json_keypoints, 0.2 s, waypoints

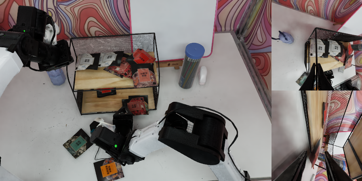R 303 16 32, 94 -11 -34, 34 -1 94, 45. L 394 182 241, 51 -32 -80, 0 -93 37, 4. Camera -120 -1 790, 57 -3 -82, -6 -100 -1
{"right": {"points": [190.6, 28.5, 72.5, 291.9, 15.9, 1.6, 313.8, 15.2, 62.4]}, "left": {"points": [332.6, 220.4, 336.7, 393.9, 171.0, 245.4, 393.9, 192.8, 236.7]}}

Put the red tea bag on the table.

{"right": {"points": [195.2, 27.9, 73.7, 296.8, 15.9, 2.8, 318.6, 14.5, 64.9]}, "left": {"points": [332.5, 220.2, 334.2, 391.8, 172.5, 240.9, 391.9, 191.1, 233.6]}}
